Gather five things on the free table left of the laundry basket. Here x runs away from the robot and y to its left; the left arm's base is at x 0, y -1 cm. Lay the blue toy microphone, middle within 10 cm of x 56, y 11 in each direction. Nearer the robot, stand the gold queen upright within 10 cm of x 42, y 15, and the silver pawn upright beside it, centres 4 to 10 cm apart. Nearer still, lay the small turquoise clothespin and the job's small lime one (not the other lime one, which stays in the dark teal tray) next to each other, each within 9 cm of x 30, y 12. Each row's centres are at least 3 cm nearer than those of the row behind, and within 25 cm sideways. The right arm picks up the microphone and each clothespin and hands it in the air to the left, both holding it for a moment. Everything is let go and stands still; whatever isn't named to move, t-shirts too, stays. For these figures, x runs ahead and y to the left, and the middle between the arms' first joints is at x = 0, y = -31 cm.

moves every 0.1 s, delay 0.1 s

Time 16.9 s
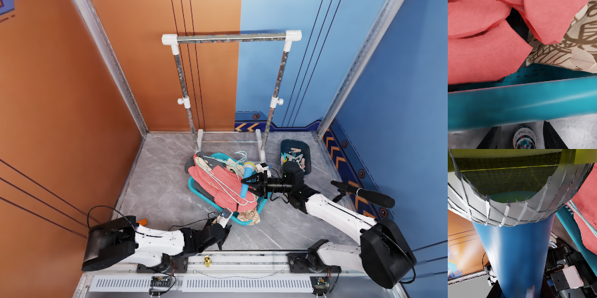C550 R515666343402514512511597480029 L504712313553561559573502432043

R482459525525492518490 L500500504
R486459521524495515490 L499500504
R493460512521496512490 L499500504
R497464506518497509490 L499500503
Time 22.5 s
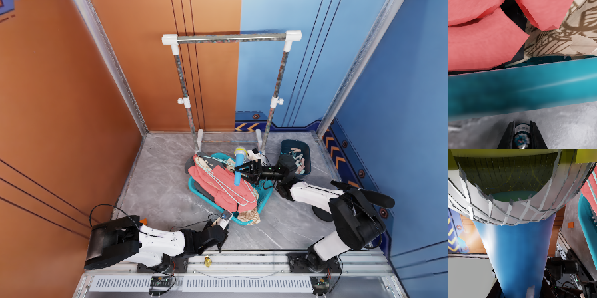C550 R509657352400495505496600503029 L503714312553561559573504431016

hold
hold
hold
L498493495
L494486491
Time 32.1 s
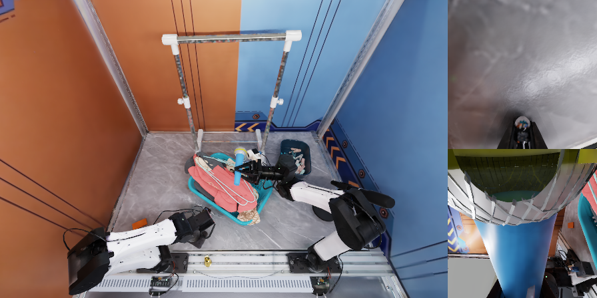C550 R509657352400495505496600503029 L473717301509598518586501449016

L503494502
L503494502
L503494502
L504494502
L504494502
L504494502
L503495502
L503495502
L503496501
L502496501
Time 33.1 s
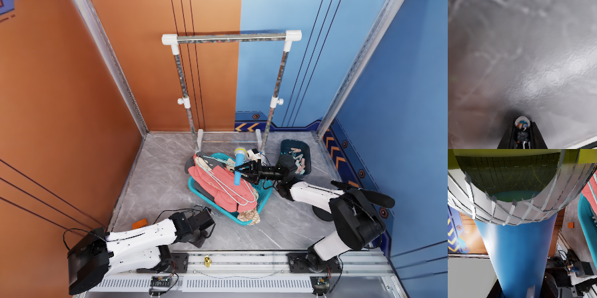C550 R509656352400495505496600503029 L474716301510598518586501449016

L502496501
L502496501
L502497501
L502497501
L502497501
L502497501
L501498501
L501498501
L501498500
L501498500
L501498500
L494497505500494500490
L486496510500489500490
L478496517500482499490
L473496521500478500490
L467499525499474500490
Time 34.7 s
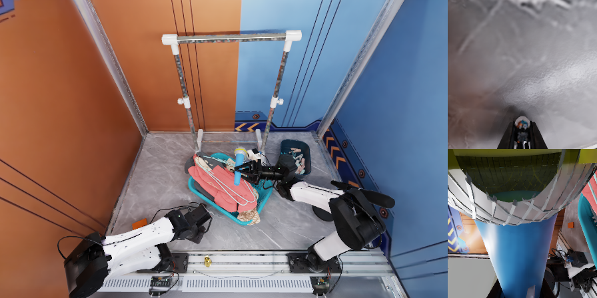C550 R509656352400495505496600503029 L470715306508598520592500461016

L463500527498472501490
L462500529499471500490
L466499529499473500490
L472499527500477499490
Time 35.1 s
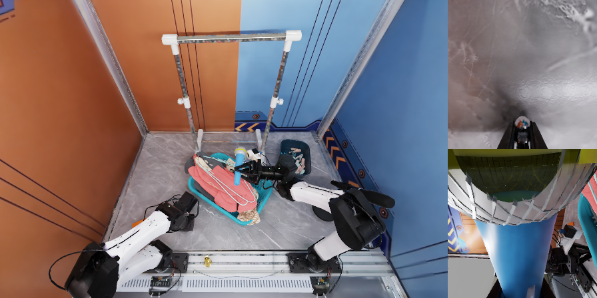C550 R509656352400495505496600503029 L458715316499598520600502496016

L477498527501480498490
L482499524502485498490
L485499521502488498490
L487501518502494499490
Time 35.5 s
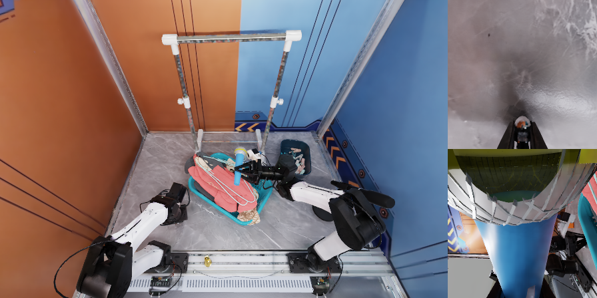C550 R509656352400495505496600503029 L450715324494598518598502520016

L488503517501498499490
L490504515
L492504514
L497504512502503498490
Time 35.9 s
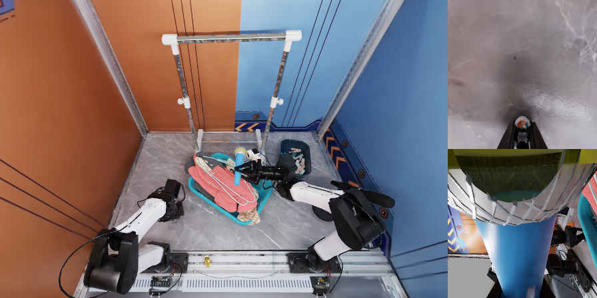C550 R509656352400495505496600503029 L445716328492598518596503526016

L500504509502503497490
L503503507502503497514
L503503504501502497505
L503503502
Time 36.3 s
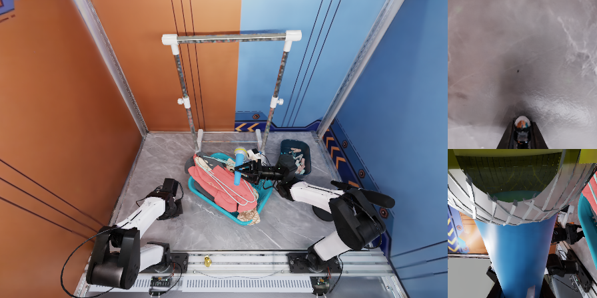C550 R509656352400495505496600503028 L444717330493598520597502525021

L503504501499501498495
L502504500
L502503500
L502502501
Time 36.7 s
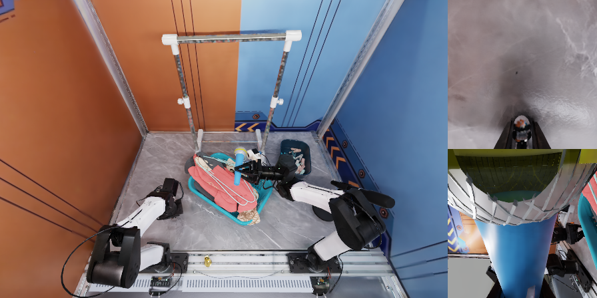C550 R509656352400495505496600503028 L444717330493598519597502525020

L502501501500501498510
L503500501500501498510
L503499501494501496506
L503497501489501495500
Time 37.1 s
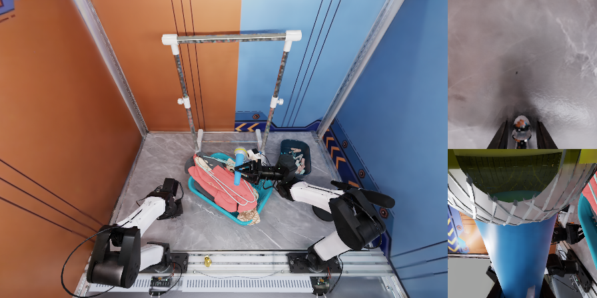C550 R509656352400495505496600503028 L444717330493598519597502525029

L503497501480501492500
L503498498473501490500
L504501493469501489500
L505502487468502488500
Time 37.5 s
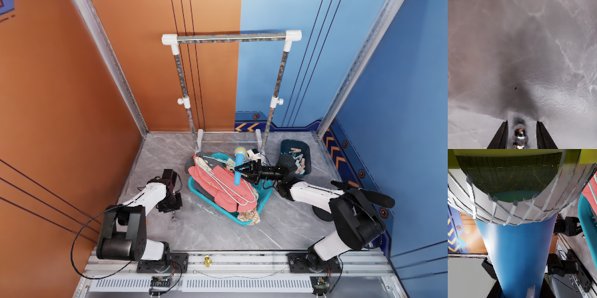C550 R509656352400495505496600503028 L443715335497600503597503526029

L506502482470502488500
L506501481472502489500
L506501481477501490500
L506501482481501491500
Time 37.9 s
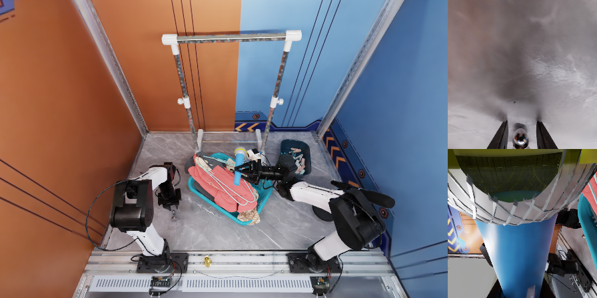C550 R509656352400495505496600503028 L443716336503597478597502525029

L506500482486500493500
L506499485489500495500
L505498486492500495500
L505499488493500496500
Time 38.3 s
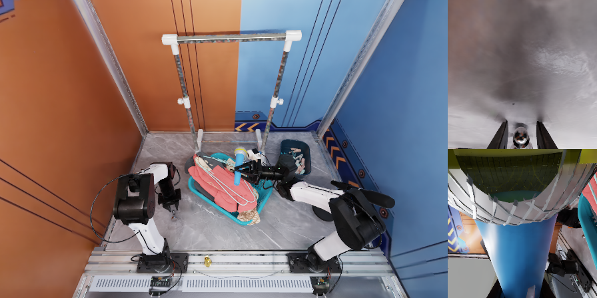C550 R509656352400495505496600503028 L443716335506595469597501524029

L505499489494500496500
L505500490494499496500
L505500490494499496500
L505500490494499496500
L505500490494499496500
L504500490494499496500
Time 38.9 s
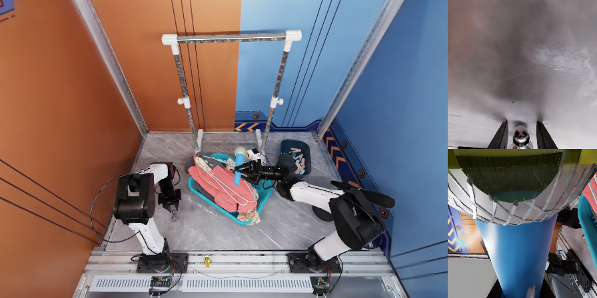C550 R509656352400495505496600503028 L443716334507595468597501524029

L503500491495500497500
L502499494497500498500
L502499496
L502499496
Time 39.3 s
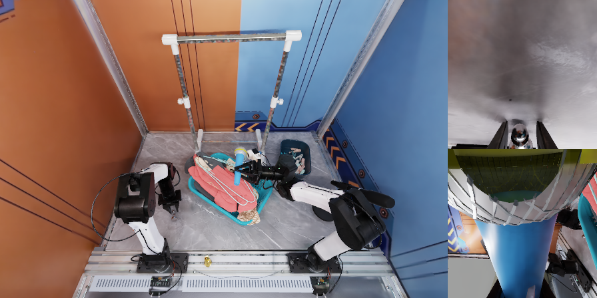C550 R509656352400495505496600503028 L444716333509593465597500524029

L501499497
L501499497
L501499497
L501499497
L501499497
L501500498
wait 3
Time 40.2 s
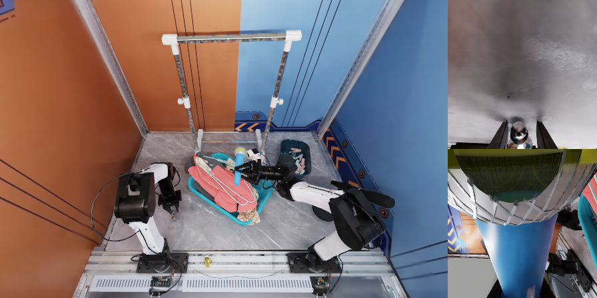C550 R509656352400495505496600503028 L444716333509593464597499524029

L499500497
L498499495499498500500
L498499495499499500490
L499500495499499500490
L500500495499500500483
L500500496500500500489
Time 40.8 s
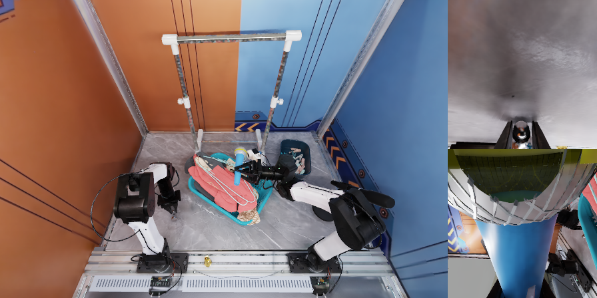C550 R509656352400495505496600503028 L444715332510593464597499525018

L500500496500500500493
L500500496500500500493
L500500496500500500493
L500500496500500500485
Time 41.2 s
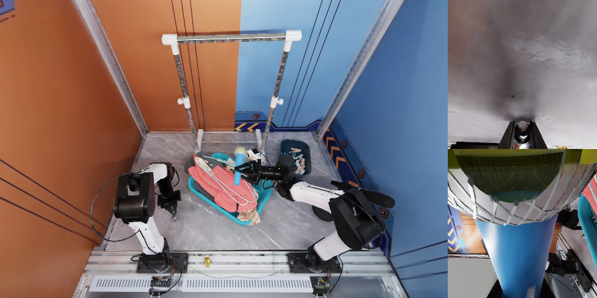C550 R509656352400495505496600503028 L444715332510593464597499525016

L500500496
L500500496
hold
hold
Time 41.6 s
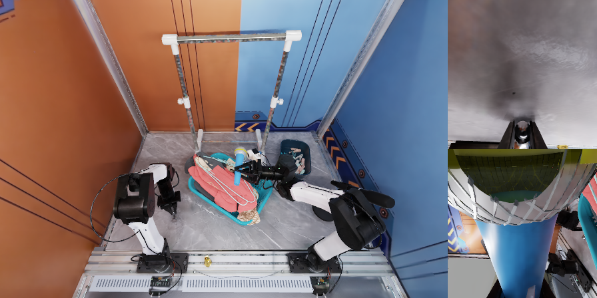C550 R509656352400495505495600503028 L444715331510592463597499525016

L500497501
L500493501
L496491508506500502490
L493489514511500503490
L486487527520500506490
L481487537527500508490
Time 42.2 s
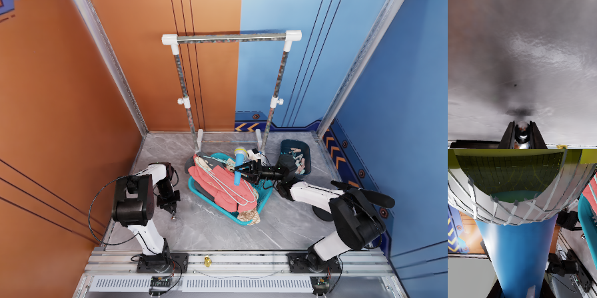C550 R509656352400495505495600503028 L443713332510594468597498525016

L477488546532500511490
L474489552535499513490
L472488556537499514490
L471485559538499514490
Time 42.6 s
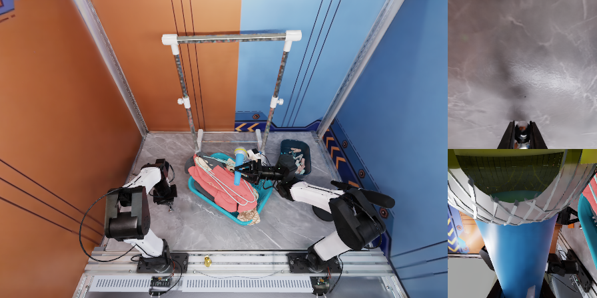C550 R509656352400495505495600503028 L438710342502600499596498526016

L472481560538499514490
L473478560538499514490
L475478557536499513490
L476476555535499513490
